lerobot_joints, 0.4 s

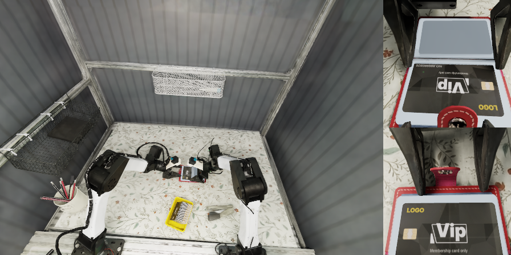R joints 14 121 71 -22 -49 -67, 371 -76 17, 1 78 -63, 100 -1 0, 87. L joints -23 125 66 9 52 44, 375 3 17, 5 -88 -47, -100 -5 -2, 55. Camera -78 -69 843, 70 1 -71, 5 -100 3
{"right_j1.pos": 14.4, "right_j2.pos": 120.8, "right_j3.pos": 70.8, "right_j4.pos": -21.5, "right_j5.pos": -48.5, "right_j6.pos": -66.7, "right_grip.pos": 91, "left_j1.pos": -22.9, "left_j2.pos": 124.5, "left_j3.pos": 65.8, "left_j4.pos": 9.5, "left_j5.pos": 52.5, "left_j6.pos": 44.2, "left_grip.pos": 58}

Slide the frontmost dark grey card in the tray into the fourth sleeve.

{"right_j1.pos": 14.4, "right_j2.pos": 120.7, "right_j3.pos": 70.6, "right_j4.pos": -21.3, "right_j5.pos": -48.5, "right_j6.pos": -66.6, "right_grip.pos": 84, "left_j1.pos": -22.9, "left_j2.pos": 125.1, "left_j3.pos": 64.9, "left_j4.pos": 8.0, "left_j5.pos": 50.7, "left_j6.pos": 44.8, "left_grip.pos": 58}
